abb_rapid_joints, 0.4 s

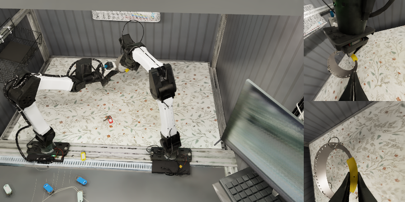R joints 32 108 103 -51 8 50, 422 -65 207, 53 18 -83, -24 -90 -36, 18. L joints -35 87 49 25 16 34, 358 3 215, 61 -75 -24, -75 -45 -48, 2. Camera -612 -248 1045, 68 4 -73, 6 -100 0
T_ROB_R: MoveAbsJ [31.8,107.9,102.8,-51.1,8.0,50.1], vmax, fine, tool0;
T_ROB_R: g_MoveTo 17.8;
T_ROB_L: MoveAbsJ [-35.0,87.4,48.7,24.7,15.9,33.6], vmax, fine, tool0;
T_ROB_L: g_MoveTo 2.3;

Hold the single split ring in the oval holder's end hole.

T_ROB_R: MoveAbsJ [30.1,112.4,111.2,-70.7,-0.1,56.8], vmax, fine, tool0;
T_ROB_R: g_MoveTo 0.0;
T_ROB_L: MoveAbsJ [-35.6,85.4,57.8,0.7,23.7,25.2], vmax, fine, tool0;
T_ROB_L: g_MoveTo 0.0;
